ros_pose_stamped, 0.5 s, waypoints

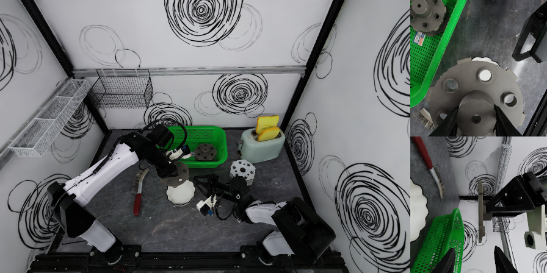R 233 -27 184, 36 93 -2, 1 2 100, 47. L 267 73 215, 14 -33 -93, -91 -42 1, 43. Camera -148 -69 882, 67 1 -74, 0 -100 -1
right_pose: {position: {x: 0.2329, y: -0.0274, z: 0.1843}, orientation: {x: 0.134, y: 0.701, z: 0.689, w: 0.127}}
right_gripper: {position: 0.0470}
left_pose: {position: {x: 0.2670, y: 0.0728, z: 0.2153}, orientation: {x: 0.828, y: -0.530, z: 0.152, w: 0.104}}
left_gripper: {position: 0.0433}

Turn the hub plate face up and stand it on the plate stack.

right_pose: {position: {x: 0.2491, y: 0.0133, z: 0.1868}, orientation: {x: 0.136, y: 0.702, z: 0.687, w: 0.129}}
right_gripper: {position: 0.0472}
left_pose: {position: {x: 0.2684, y: 0.0723, z: 0.2123}, orientation: {x: 0.829, y: -0.530, z: 0.148, w: 0.103}}
left_gripper: {position: 0.0000}
